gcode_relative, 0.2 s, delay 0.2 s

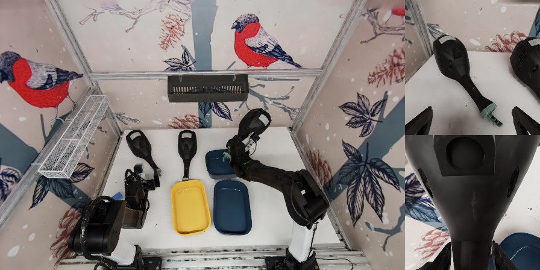R 512 -143 187, 93 -21 -29, -35 -69 -64, 45. L 370 317 119, 97 9 -21, 9 -100 -1, 91. Camera -93 43 896, 67 0 -74, -1 -100 0

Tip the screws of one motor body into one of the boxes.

T1 G91 G1 X-0.2 Y10.9 Z-3.6 A4.6 B-5.0 C-4.5 S0.0
